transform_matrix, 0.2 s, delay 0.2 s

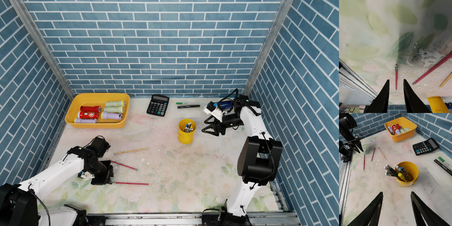R 374 -241 188, 18 79 -59, 93 -34 -16, 57. L 177 202 50, -2 -23 -97, 100 -5 0, 28. Camera -124 -62 888, 64 -1 -77, -1 -100 0
right matrix: 0.322 0.929 0.185 0.374 0.515 -0.336 0.789 -0.241 0.794 -0.159 -0.586 0.188; gripper: 0.057
left matrix: 0.048 0.999 -0.016 0.177 0.971 -0.050 -0.234 0.202 -0.234 -0.005 -0.972 0.050; gripper: 0.028

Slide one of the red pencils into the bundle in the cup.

left matrix: 0.055 0.998 -0.016 0.178 0.971 -0.057 -0.233 0.201 -0.234 -0.003 -0.972 0.023
